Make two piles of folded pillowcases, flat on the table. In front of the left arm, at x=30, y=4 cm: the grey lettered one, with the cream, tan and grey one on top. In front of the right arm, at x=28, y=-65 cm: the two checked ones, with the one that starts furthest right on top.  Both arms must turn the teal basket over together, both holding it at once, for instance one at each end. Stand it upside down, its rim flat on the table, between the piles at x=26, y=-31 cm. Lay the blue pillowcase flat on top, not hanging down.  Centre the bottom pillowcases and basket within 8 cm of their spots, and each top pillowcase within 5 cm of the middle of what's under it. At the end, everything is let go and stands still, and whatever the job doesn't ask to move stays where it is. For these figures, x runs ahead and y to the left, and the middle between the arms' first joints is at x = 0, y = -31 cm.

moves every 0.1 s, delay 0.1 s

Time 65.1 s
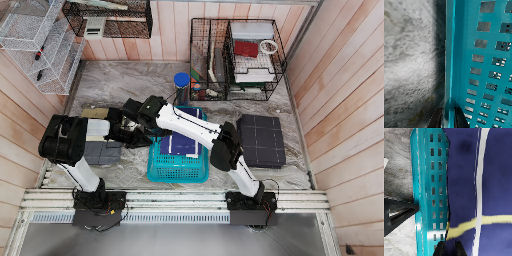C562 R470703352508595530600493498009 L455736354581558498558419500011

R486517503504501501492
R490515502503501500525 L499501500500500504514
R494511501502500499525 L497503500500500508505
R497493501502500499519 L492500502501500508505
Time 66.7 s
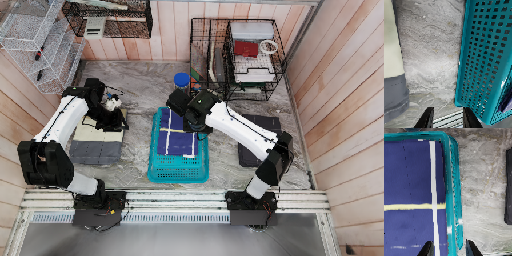C562 R510688349509594532600493493032 L431706354540592499592460504029

R512494498501495500500 L498489501505503500500
R501496498500496500500 L499489506507502500500
R500498498500497500500 L499489507507502499500
R500497499 L500489508507501499500
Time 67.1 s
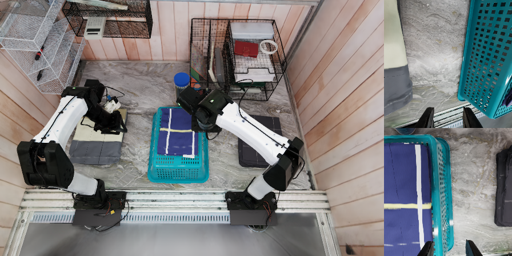C562 R513687349508594532600493495032 L430706353539592497592461503029

R500497498 L500492507506501499500
R500497499 L501496504504501499500
R500497499 L501499503
R501497499 L501500502
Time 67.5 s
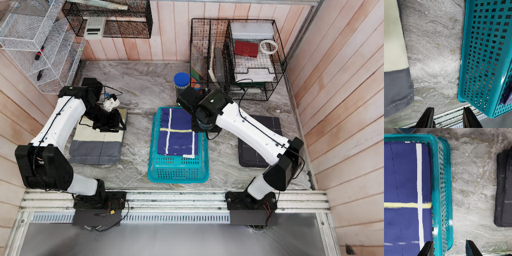C562 R513687349508594532600493497032 L430703354539592501592461500029

R501497499
R501498499 L502500501
hold
hold
